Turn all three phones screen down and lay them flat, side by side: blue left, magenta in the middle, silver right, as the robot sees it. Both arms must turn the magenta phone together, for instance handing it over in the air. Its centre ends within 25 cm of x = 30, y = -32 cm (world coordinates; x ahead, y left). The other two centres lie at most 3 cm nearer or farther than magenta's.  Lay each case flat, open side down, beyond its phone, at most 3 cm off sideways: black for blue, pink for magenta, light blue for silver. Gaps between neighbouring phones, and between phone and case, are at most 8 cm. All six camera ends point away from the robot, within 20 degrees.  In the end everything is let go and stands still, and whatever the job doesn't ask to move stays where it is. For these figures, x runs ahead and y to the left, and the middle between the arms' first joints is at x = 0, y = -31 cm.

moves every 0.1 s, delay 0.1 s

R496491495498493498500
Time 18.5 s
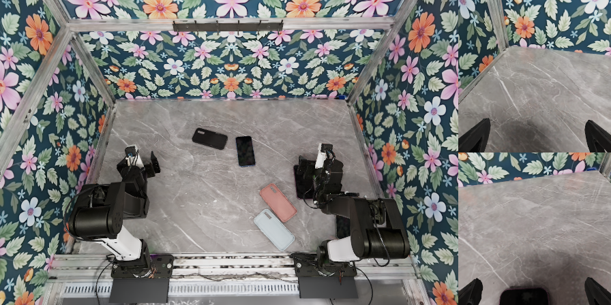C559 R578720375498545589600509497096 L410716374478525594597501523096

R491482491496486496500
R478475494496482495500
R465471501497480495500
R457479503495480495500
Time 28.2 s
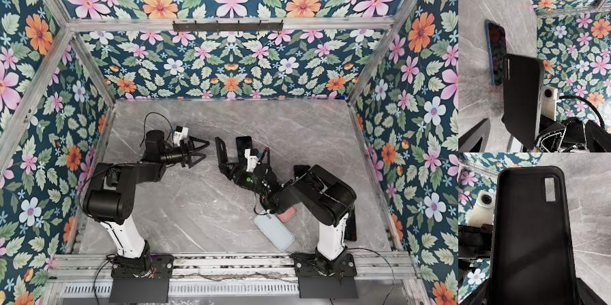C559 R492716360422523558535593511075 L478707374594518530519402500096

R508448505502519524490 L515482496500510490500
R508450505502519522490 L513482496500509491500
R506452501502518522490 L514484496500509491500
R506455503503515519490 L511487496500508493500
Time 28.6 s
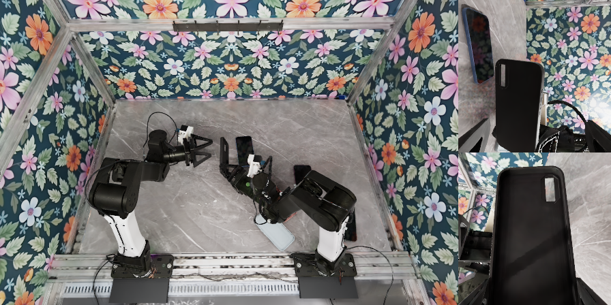C559 R491712357427516566525597503075 L481704373596510525510401502096

R507457507503514518490 L509487497500507494500
R507458509503514517490 L508487497501507494500
R505457507503513517490 L509488497501507494500
R503457505502512517490 L510490497500507495500
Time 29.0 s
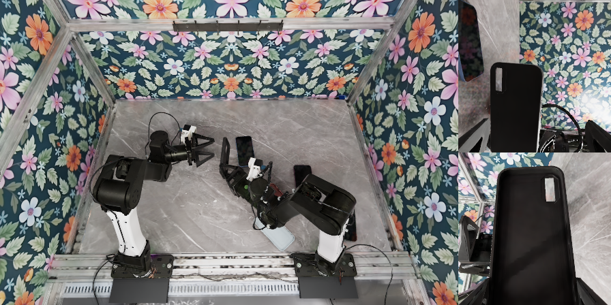C559 R491709356432514572518598498075 L483702373598506521505400503096

R503456506502512517490 L510490497500507495500
R503458507503511516490 L508490497501506496500
R504462509504510513490 L505492498501505497500
R504465510504508511490 L503494498501504498500
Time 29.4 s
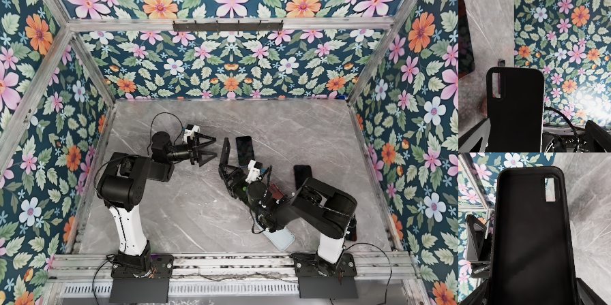C559 R491707355435511575511599495075 L485701373598502518501400505096

R504465510505507510490 L503495498502504499500
R503465509505506510490 L503496499502503499500
R503465509506506510490 L503497499502503499500
R502470508505505508490 L502498499
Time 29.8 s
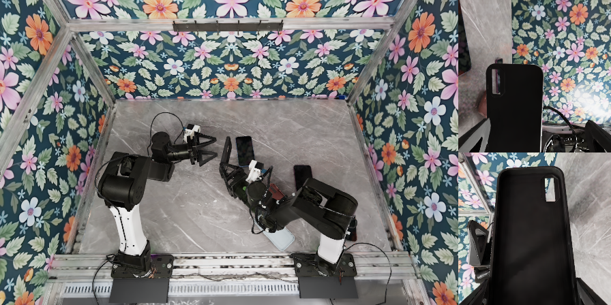C559 R492703357437508578507600496075 L486700373599501517500400504096

R501480505504503506490 L501499499
R501490502502501503490
R500497500
hold
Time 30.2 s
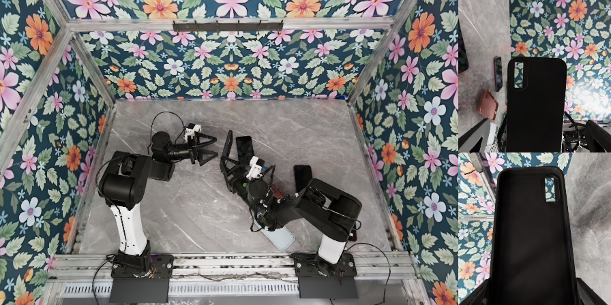C559 R492699358439503580503600499075 L486700372599500515500400503096

hold
hold
hold
hold
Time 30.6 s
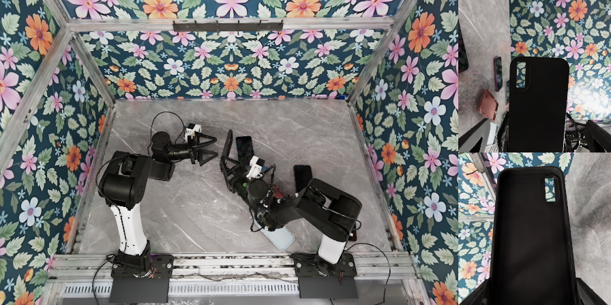C559 R492698358439502580502600499075 L486700372599500515500400503096

hold
L510500498
L519499496
L525499495
L524499497
L518500501500496501500
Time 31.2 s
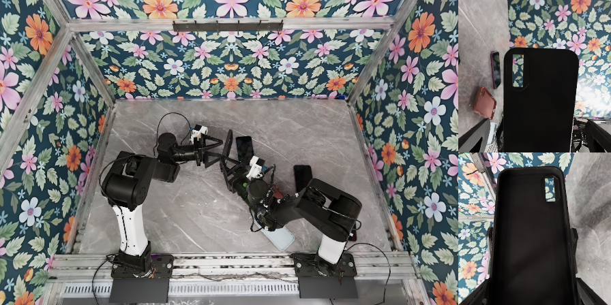C559 R492698358439502580502600499075 L494700369599500511500400503096

L513500503500496501500
L507500505500496501500
L502499506500496500500
L499499506500496500500
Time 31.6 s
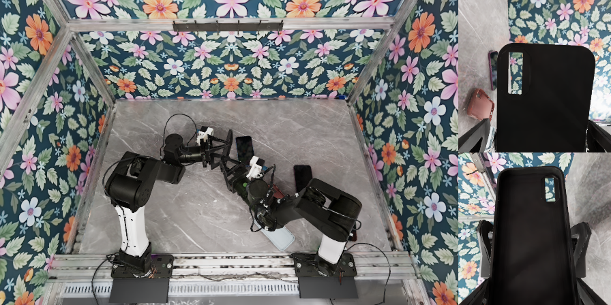C559 R492698358439502580502600499075 L497700368599501512500400504096

L498499505500497500500
L499499504
L499499504
L499499503500498500462
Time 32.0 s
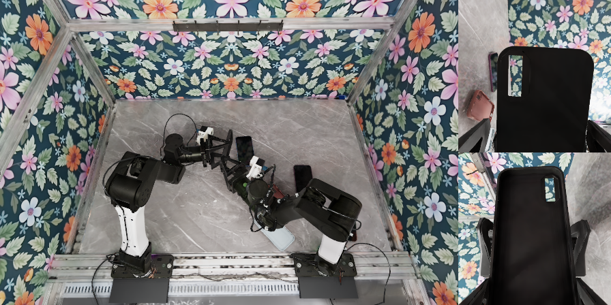C559 R492698358439502580502600499075 L497700369599501513500400504096

L499499502500498500462
L499499501500499501480
L499500501500499501484
L499499500500499501484
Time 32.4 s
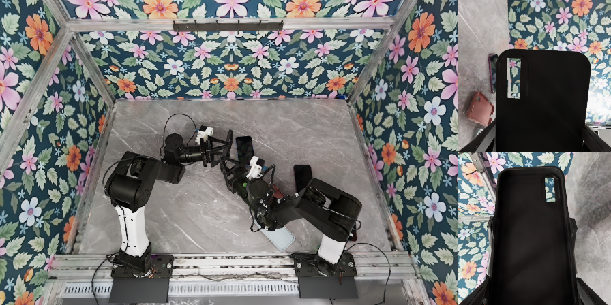C559 R492698358439502580502600499075 L497700369599501514500400504075

L500499500500500500484
R502500500500500500522 L499499500
R503500500500500500522
R510500498500500499516 L495498501
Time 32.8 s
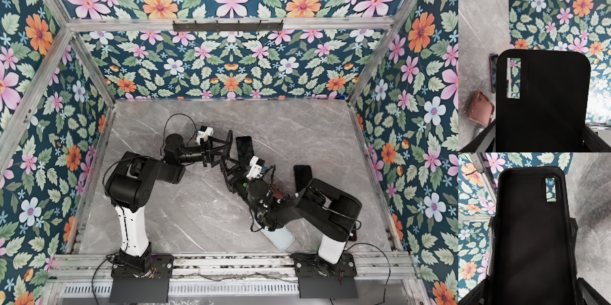C559 R492698358439502580502600499095 L497701370599501515501400505075

R517501497 L492497500
R521501496499499496500 L484496502503498501490
R521499498499499495500 L477497503504495502490
R522502501498497488500 L469498504505489506490
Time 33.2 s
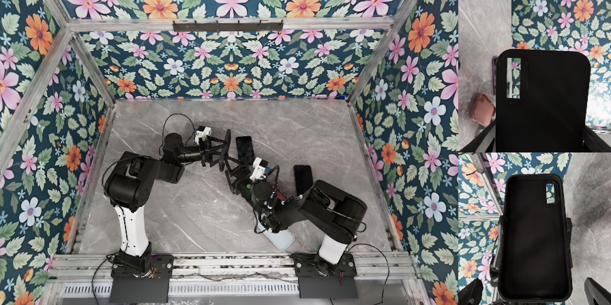C559 R496697357439502579502600499095 L494701372598503518502400505075

R522511502495495481500 L465499505506484510490
R522520506492493475500 L463502507506482514490
R520527507490492472500 L462506510506481517490
R516534508488491471500 L462513512504481520490
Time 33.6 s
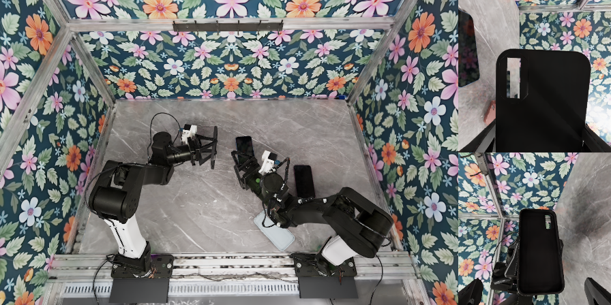C559 R504694360437511577516599499095 L483699374593511535513401499075

R512533510488490471500 L461519511502482522490
R510530511489490472500 L460522510500484524490
R510528511490490472500 L460522510499485526490
R510527511490490472500 L460520511499488527490
